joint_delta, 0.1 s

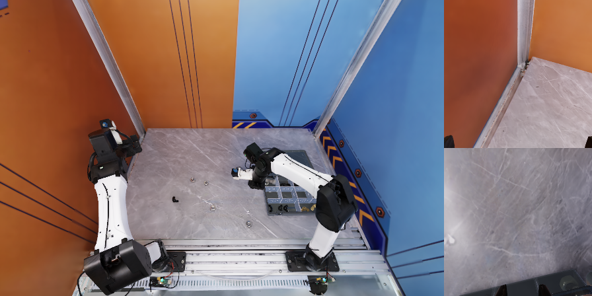R joints 34 104 83 -59 -3 -44, 298 -88 108, 11 13 -99, 98 -21 8, 26. L joints 23 70 72 -27 1 1, 359 455 338, 84 34 -43, 38 -93 -1, 95. Camera -123 56 875, 65 0 -76, 0 -100 0

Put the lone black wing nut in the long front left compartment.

R557500498551497610500
